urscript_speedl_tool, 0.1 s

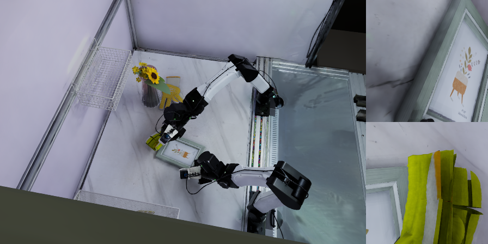R -85 1193 696, -56 80 -23, -76 -38 52, 32. L 43 1217 558, -54 71 46, -7 -58 81, 0. Camera 1264, 0 84 55, 100 0 0

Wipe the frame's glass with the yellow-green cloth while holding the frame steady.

speedl(in_tool([-0.019, -0.078, 0.014, 0.47, 0.09, -0.01]), a=5) # right
rq_move(177) # right
speedl(in_tool([-0.009, -0.015, 0.007, 0.00, 0.00, 0.00]), a=5) # left
rq_move(255) # left
